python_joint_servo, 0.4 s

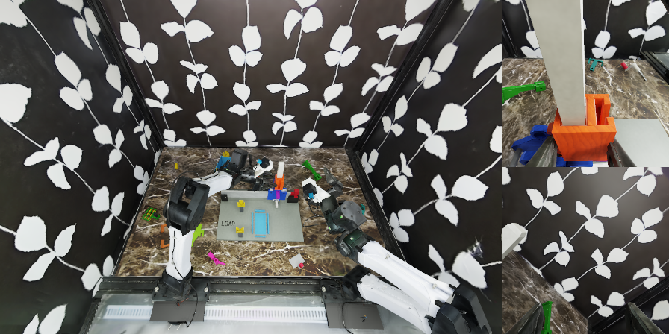R joints 34 52 24 34 21 -51, 311 -176 304, 98 20 10, 6 -67 74, 70. L joints -25 118 79 3 63 30, 383 -40 169, -4 -97 -25, -100 3 5, 42. Camera -124 59 883, 63 0 -77, 1 -100 1
right.servo_j([0.585, 0.909, 0.426, 0.587, 0.361, -0.885])
right.gripper.move(0.070)
left.servo_j([-0.441, 2.064, 1.381, 0.049, 1.101, 0.527])
left.gripper.move(0.042)

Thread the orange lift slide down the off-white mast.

right.gripper.move(0.069)
left.servo_j([-0.444, 2.109, 1.382, 0.046, 1.097, 0.532])
left.gripper.move(0.040)
